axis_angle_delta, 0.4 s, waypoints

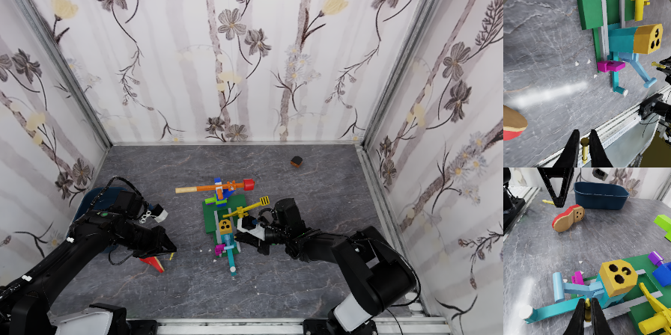R 248 -25 108, 10 92 -38, 99 -7 9, 5. L 203 176 124, 6 -58 -81, 1 -81 58, 8. Camera -128 -65 903, 64 0 -77, 0 -100 0

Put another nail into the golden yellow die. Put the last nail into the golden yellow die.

right position: 1.7 1.9 5.5; rotation: 0.82 0.20 0.53 24.1; gripper: 0.0
left position: 0.9 -0.6 0.9; rotation: -0.30 0.58 0.75 23.8; gripper: 0.0
